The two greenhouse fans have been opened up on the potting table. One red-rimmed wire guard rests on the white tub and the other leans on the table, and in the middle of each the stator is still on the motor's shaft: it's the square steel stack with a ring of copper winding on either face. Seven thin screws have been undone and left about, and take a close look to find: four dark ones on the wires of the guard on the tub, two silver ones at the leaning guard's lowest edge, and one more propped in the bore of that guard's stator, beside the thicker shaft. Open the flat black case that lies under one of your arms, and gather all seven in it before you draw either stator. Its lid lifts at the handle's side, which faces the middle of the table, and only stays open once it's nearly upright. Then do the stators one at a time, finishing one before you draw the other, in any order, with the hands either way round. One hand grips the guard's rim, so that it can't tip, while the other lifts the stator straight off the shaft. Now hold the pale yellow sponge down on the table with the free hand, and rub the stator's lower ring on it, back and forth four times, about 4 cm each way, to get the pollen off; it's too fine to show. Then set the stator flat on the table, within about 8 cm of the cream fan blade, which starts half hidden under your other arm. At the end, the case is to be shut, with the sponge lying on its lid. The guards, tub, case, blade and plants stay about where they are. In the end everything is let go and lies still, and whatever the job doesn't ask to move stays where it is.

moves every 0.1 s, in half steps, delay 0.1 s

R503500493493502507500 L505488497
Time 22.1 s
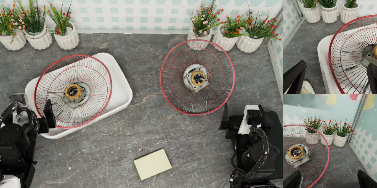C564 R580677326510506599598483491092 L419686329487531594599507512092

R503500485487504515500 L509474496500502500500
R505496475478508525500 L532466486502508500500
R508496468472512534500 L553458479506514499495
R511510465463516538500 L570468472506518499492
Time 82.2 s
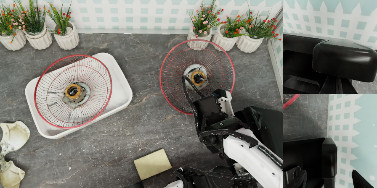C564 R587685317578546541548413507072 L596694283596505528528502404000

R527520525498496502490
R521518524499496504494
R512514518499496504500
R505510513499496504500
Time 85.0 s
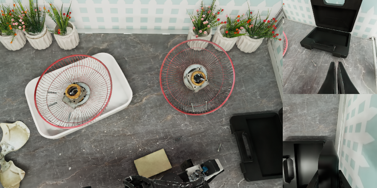C564 R623672325509594534598487512028 L558683279592515536537499407003

R470508502496490521490 L467530519491488516500
R465510501496490519490 L469530516491488516500
R465508501497492517490 L467526517491488514500
R465510501497494517490 L471518516492490512500
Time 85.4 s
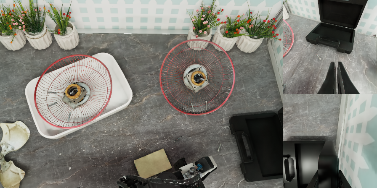C564 R624672325505594533599490514028 L554684281590520539540498409003

R467510500497494517490 L473518516492490512500
R469508500497496515490 L474520515492490512500
R471508500497496515490 L474522513492490512500
R475508499496498513490 L476522513494492511500
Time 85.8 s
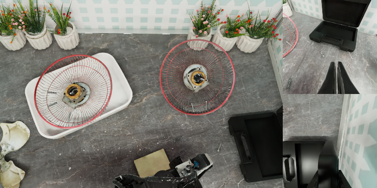C564 R624672326502594533598492516028 L551683282588522541543497410003

R475508499498498511539 L480524512496492511500
R479508496498500509539 L486522511496494509500
R491504498498502502524 L489522508496494509500
R516494501500504492500 L491520508495494507500
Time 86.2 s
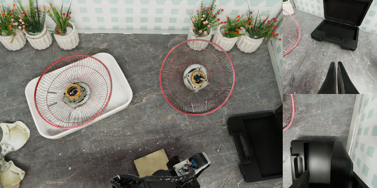C564 R618674325492595531598502518065 L549684282587524542544497410003

R523490502502504487500 L491518508497494507500
R523490502502504487500 L491518508497496507500
R523492502502504487500 L493516505497496505500
R519490502504502489500 L495512505
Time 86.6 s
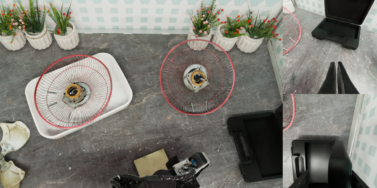C564 R618675325493595530598502517065 L548685283586526543545497411003

R515490505505502493500 L496508503
R511490504505500495500 L498504502
R505490503
R502492502
